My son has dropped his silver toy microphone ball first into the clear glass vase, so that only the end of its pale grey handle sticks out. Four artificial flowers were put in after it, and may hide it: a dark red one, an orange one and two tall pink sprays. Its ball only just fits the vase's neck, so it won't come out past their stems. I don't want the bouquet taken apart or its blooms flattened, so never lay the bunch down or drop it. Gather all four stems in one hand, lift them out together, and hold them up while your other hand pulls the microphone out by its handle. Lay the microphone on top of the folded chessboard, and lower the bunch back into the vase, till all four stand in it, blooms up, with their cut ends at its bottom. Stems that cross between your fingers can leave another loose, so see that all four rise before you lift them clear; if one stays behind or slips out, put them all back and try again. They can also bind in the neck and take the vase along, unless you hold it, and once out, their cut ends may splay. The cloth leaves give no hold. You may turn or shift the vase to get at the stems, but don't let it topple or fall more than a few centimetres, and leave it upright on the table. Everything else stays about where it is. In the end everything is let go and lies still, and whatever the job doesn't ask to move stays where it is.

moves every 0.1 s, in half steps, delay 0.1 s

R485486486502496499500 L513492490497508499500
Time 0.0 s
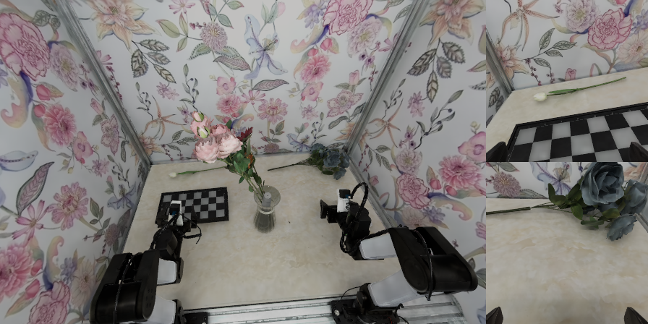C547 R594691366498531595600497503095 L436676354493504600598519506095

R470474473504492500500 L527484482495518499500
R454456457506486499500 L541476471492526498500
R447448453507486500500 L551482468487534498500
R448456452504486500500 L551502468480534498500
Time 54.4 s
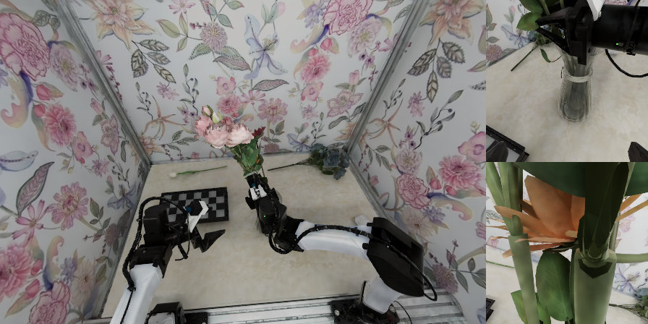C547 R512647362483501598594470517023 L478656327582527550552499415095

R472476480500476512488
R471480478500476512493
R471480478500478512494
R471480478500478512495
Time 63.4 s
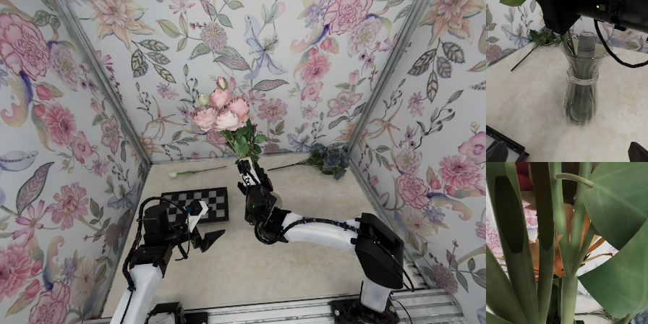C547 R511633366506492599594466491003 L478656327582527550552499415095

R501438495512494521498
R502438496512494521498
R504442495511494519498
R503450494511494519498
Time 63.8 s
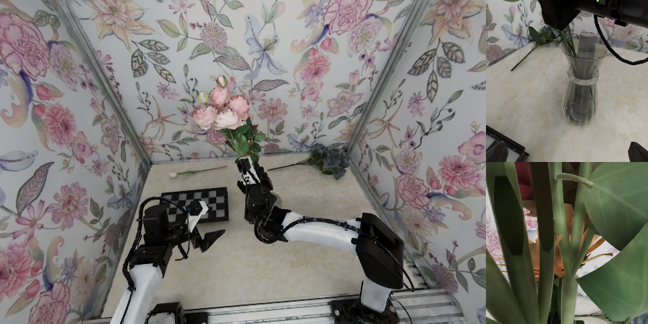C547 R511631366506491599594467491003 L478656327582527550552499415095

R503460494507494517498
R501474497505496513498
R500488500503498510498
hold
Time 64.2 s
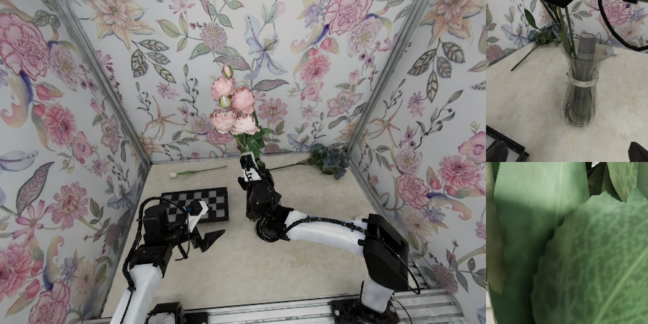C547 R511625366505488599596473492003 L478656327582527550552499415095

R500506500
R498508501
R498508501
R498508501
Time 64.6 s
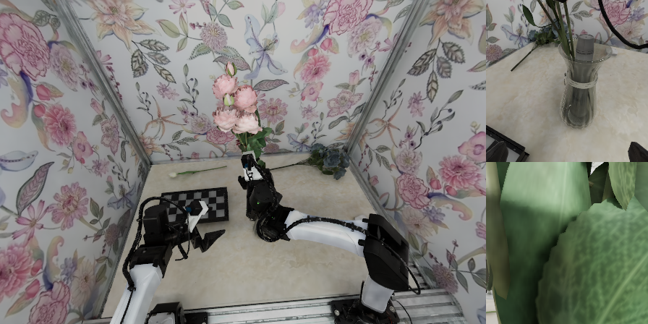C547 R511625366505487599597476492003 L478656327582527550552499415095

R498508501
R498508501
R500508500
R500508500
R501508502
R501508502
R500508500
R498508501
R500508500
R504524500
R507542496
R510560494
R513564495499500498498
R513570495
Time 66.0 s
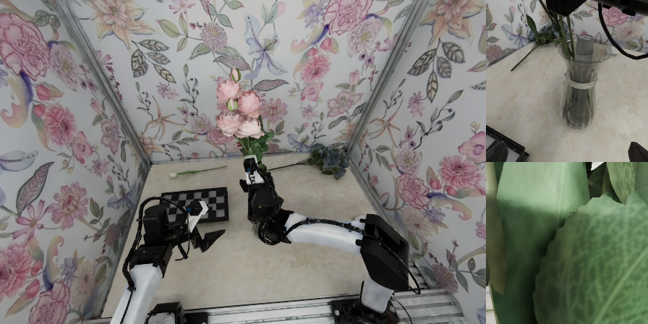C547 R512629365504486599597478493003 L478656327582527550552499415095

R510564497498500497498
R506554499
R503552501496500493498
R501552502495502491498
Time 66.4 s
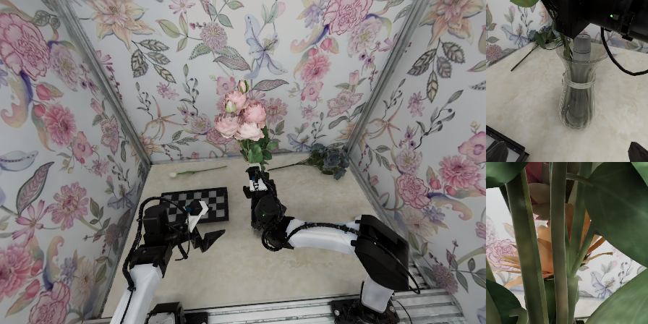C547 R514635363504486599598481493003 L478656327582527550552499415095

R499550503494502490498
R503550505493502488514
R506550506493502488514
R505548509489502486515
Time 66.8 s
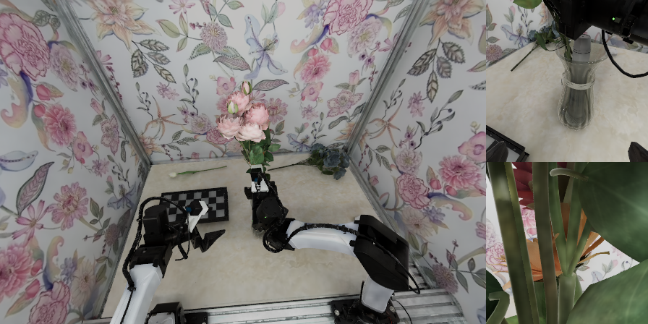C547 R515636363504485599599484493011 L478656327582527550552499415095

R504542511488502484506
R505538516487502482500
R507538517485502479500
R507534517485502479500
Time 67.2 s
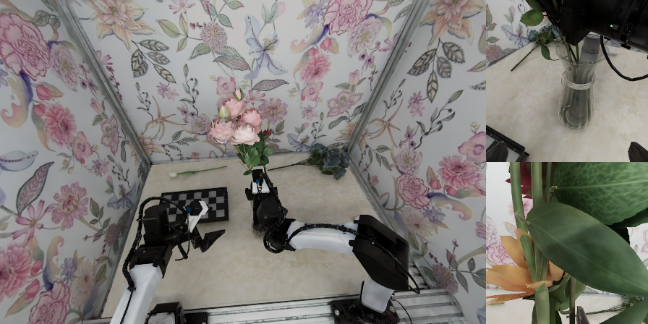C547 R516638364504487599599486494021 L478656327582527550552499415095

R508528514485504479500
R508520509489504481500
R507512508493504483500
R508506505494504485500
